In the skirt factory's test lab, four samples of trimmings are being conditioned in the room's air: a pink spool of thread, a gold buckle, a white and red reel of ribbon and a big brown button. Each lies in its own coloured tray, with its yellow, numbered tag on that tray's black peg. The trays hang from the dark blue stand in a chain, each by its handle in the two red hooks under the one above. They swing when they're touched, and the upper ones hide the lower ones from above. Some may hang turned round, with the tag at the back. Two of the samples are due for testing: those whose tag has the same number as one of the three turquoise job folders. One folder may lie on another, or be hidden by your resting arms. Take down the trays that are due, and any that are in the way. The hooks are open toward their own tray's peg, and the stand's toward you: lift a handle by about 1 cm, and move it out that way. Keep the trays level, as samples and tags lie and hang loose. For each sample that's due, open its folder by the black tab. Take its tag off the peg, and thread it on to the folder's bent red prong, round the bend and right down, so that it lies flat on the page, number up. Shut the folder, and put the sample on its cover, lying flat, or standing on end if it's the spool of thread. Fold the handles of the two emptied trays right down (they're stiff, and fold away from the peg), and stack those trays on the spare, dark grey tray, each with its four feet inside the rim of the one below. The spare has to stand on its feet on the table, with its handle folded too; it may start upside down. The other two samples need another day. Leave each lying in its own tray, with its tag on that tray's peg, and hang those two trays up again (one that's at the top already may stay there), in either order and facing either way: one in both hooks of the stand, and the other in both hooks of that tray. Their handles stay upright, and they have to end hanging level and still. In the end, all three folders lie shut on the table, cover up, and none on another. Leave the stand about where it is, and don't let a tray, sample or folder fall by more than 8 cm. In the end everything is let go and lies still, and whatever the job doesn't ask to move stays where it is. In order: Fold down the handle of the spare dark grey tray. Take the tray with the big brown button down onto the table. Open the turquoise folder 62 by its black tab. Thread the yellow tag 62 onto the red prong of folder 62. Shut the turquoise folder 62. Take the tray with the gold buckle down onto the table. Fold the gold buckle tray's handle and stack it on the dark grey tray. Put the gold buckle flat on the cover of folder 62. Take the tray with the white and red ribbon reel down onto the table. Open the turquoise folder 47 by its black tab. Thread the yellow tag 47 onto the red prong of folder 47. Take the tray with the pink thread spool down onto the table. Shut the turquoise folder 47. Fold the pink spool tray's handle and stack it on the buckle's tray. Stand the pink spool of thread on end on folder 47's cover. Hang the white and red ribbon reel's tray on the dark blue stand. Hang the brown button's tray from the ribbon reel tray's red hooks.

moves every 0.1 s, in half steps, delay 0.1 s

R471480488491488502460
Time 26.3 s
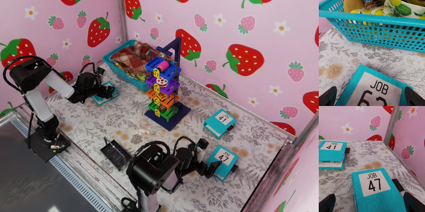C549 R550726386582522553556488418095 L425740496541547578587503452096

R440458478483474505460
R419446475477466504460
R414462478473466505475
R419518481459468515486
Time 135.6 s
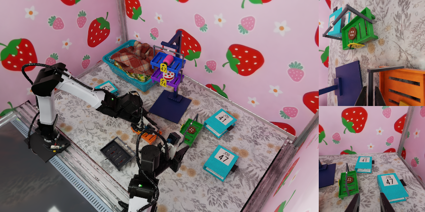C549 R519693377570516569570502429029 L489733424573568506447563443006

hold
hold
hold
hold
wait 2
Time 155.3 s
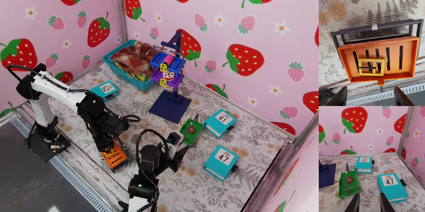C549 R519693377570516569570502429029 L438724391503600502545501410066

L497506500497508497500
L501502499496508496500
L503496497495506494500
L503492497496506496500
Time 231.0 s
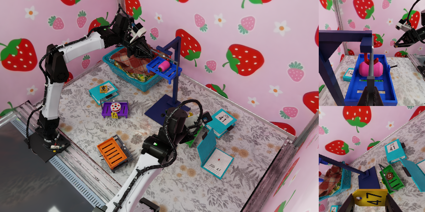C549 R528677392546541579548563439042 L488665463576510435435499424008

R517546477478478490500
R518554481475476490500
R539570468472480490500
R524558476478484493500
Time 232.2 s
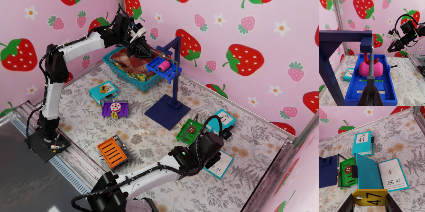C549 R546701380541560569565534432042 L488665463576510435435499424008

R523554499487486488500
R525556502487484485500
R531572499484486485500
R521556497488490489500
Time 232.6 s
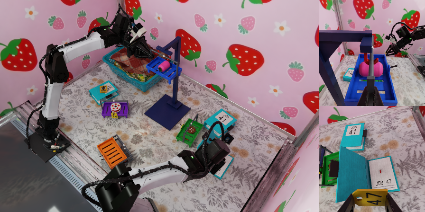C549 R551713378540565565571523433042 L488665463576510435435499424008

R517548501489490488500
R520542504491492487500
R523558501488492487500
R523570499485494489500
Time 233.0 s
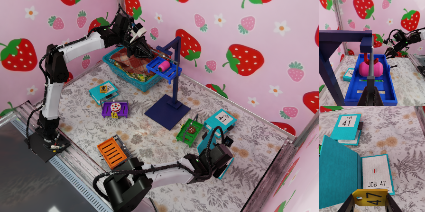C549 R554722379539567563575517436042 L488665463576510435435499424008

R518562500488496489500
R518552503489496488500
R517548504489496488500
R515548505491496490500
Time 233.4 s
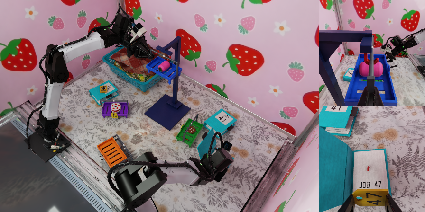C549 R556731379540570560577511437042 L488665463576510435435499424008

R508534503493498493500
R507530507493498493500
R506526510495498494500
R504526510496498496500
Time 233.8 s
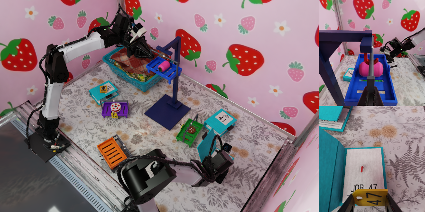C549 R558736379542570558578505438042 L488665463576510435435499424008

R502524511
R503518513
R503518516
R503516516497500500500
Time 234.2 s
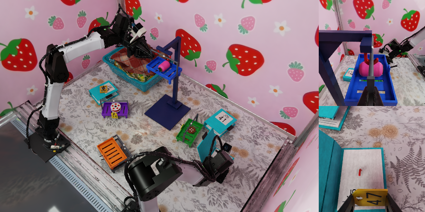C549 R559739380542570557579503438042 L488665463576510435435499424008

R506512516
R509508519
R510504518
R510498515
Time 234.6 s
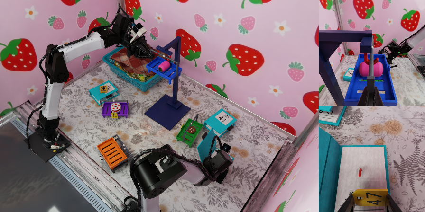C549 R559742381541572556579503439042 L488665463576510435435499424008

R508492512
R506492510
R506492510
R506492510
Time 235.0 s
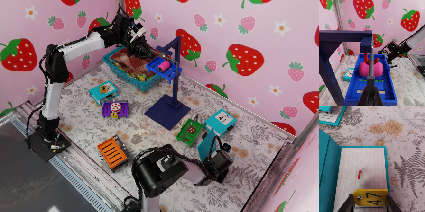C549 R560742382542572556579502439042 L488665463576510435435499424008

R505494509
R501498504
hold
hold
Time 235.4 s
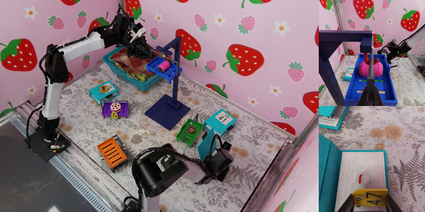C549 R561742383542571556579502439042 L488665463576510435435499424008

hold
R501504504
R504506510
R506508513
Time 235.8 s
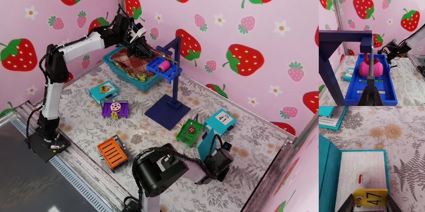C549 R561742383542571556579502438042 L488665463576510435435499424008

R509504513
R508500509
R505496503
R504496502
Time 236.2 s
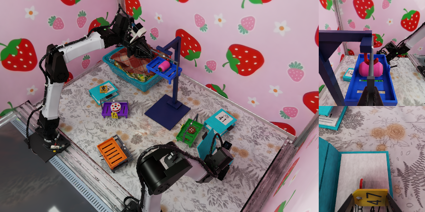C549 R561743385542571556579503438042 L488665463576510435435499424008

R503496500
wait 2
R503498503
R505498506
R504500504
R501502504
R499504501
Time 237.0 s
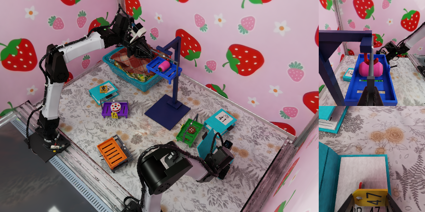C549 R562743386543571556579502438042 L488665463576510435435499424008

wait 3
R501504504
R504506507
R505506509
R508504509
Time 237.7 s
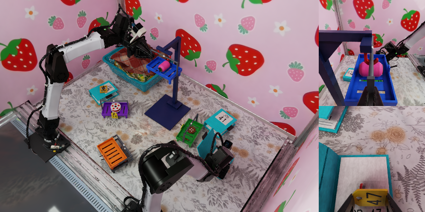C549 R563744387542571556579502438042 L488665463576510435435499424008

R508502509
R508502509
R508504509
R507506507
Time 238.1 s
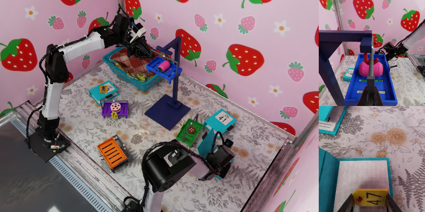C549 R564744388542571556579502438042 L488665463576510435435499424008

R507508507
R505508506
R504506504
R503502503
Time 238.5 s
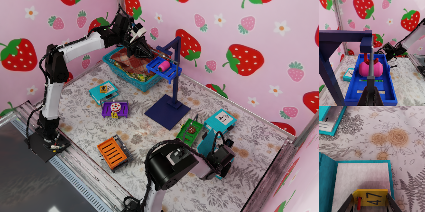C549 R565746389542571556579502438042 L488665463576510435435499424008

hold
hold
hold
hold
R500500500500498500514
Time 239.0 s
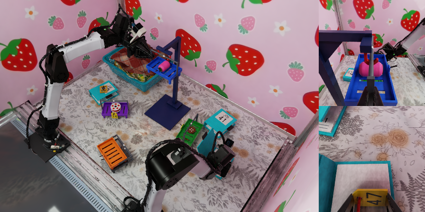C549 R565746389542571556579502438042 L488665463576510435435499424008

R500502500500498500511
R500500500500498500506
hold
R489480488
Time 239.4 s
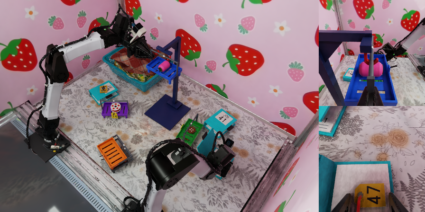C549 R565746389542571556579502438053 L488665463576510435435499424008

R482462476
R472444466
R464434460
R465464464
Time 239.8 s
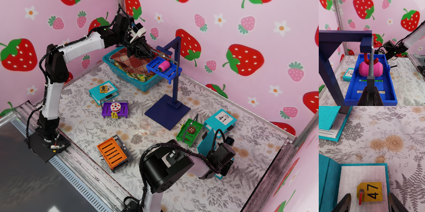C549 R565739388544569558579501438053 L488665463576510435435499424008

R465500472495498510500
R467526478492498512500
R470528481492498512500
R475520484494498508500
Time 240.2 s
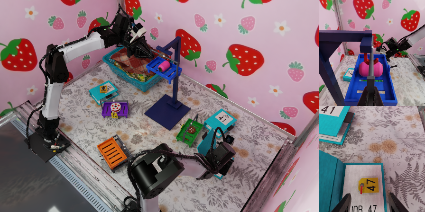C549 R563734386544569558579501438053 L488665463576510435435499424008

R478516485495498507500
R484512488497498505500
R491502492
R497494497
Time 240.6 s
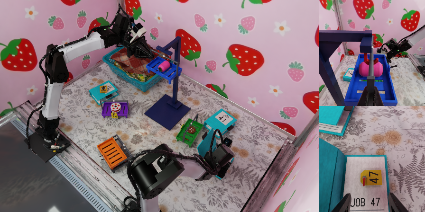C549 R560737384541572556579502439053 L488665463576510435435499424008

R500494500
hold
hold
hold
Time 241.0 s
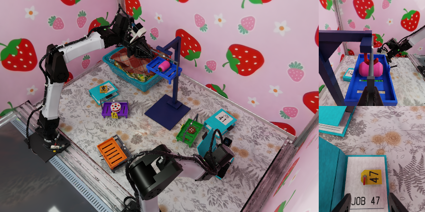C549 R560736384542571557579502439053 L488665463576510435435499424008

R492460494500500500495
R484418488500500500495
R477374489501500499492
R476352494501500499492
R462360502500498503492
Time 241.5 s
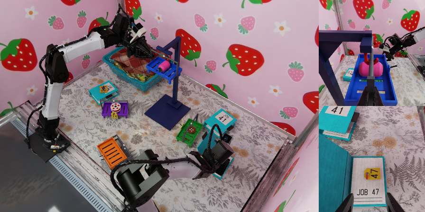C549 R558719383544568558579501439043 L488665463576510435435499424008

R442382504495498510492
R422400518494498511492
R415406527494502511492
R420434536494506511492
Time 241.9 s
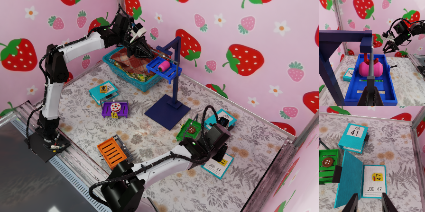C549 R548699387541568561583501444032 L488665463576510435435499424008

R431458540495510510492
R441478542494512508492
R453500547497514505492
R466512555500514500493
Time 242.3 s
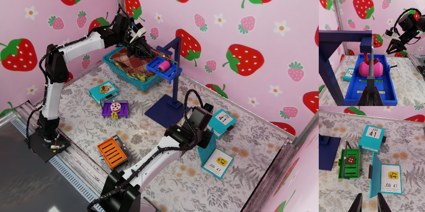C549 R535695394536571561584503446021 L488665463576510435435499424008

R481520548501514499500
R494540551501514499500
R501554552503514497500
R505550551504512496500
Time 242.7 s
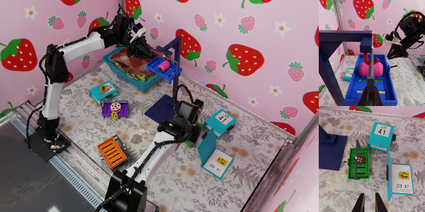C549 R528701402535573559584504445016 L488665463576510435435499424008

R510554550506510495500
R517556552509510492500
R517546546510508494500
R523554541509508495500
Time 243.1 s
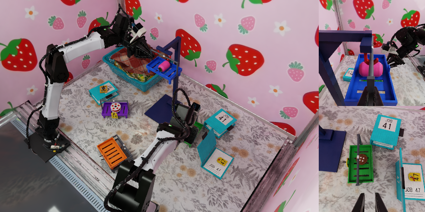C549 R528713407535574557583503445016 L488665463576510435435499424008

R529554539510508494500
R540554521509508492500
R548552503509506492500
R565504486509506492500
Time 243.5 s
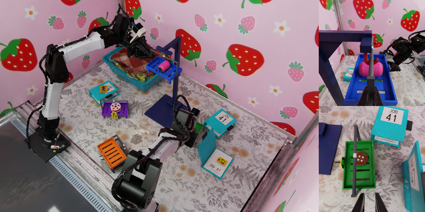C549 R530724407536574557582503443016 L488665463576510435435499424008

R575466476510502491500
R578448474509498492500
R574440472509496492500
R556444482506494492500
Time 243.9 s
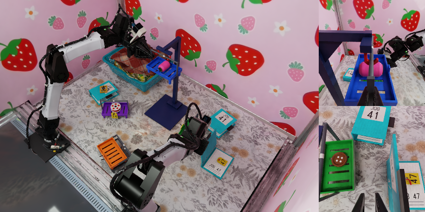C549 R541723401539573556580504440016 L488665463576510435435499424008

R554460479505492493500
R556474472503492495500
R554480474503494495500
R558494472500496494500
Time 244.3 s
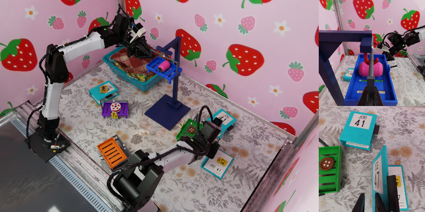C549 R552718393540571558579504439016 L488665463576510435435499424008

R558506475500494494500
R552512480500494497500
R558524478500494494500
R559530482502494493500
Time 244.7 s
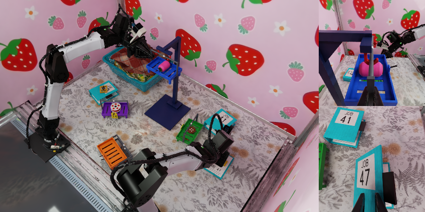C549 R557721387539572557580505440016 L488665463576510435435499424008

R554526489503494492500
R549536492503496492500
R540538497503494492500
R536546495502496493500
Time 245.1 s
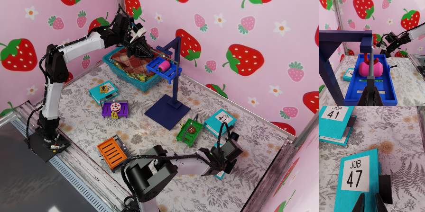C549 R564726384539572558580504441016 L488665463576510435435499424008

R526538496
R521532500
R517528504502498496500
R515530502
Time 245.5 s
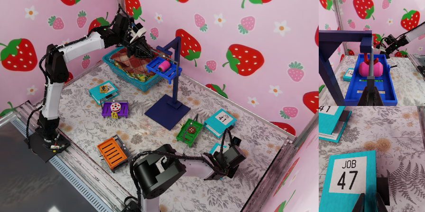C549 R567732382540571558581503441016 L488665463576510435435499424008

R514532501
R511528501
R510526502
R507528502
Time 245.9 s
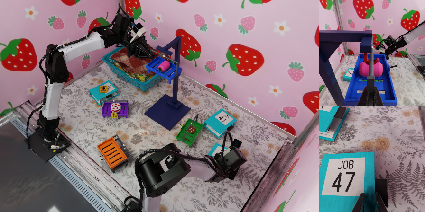C549 R568735382540571559581503442016 L488665463576510435435499424008

R507530502
R505528503
R505522503
R505516503
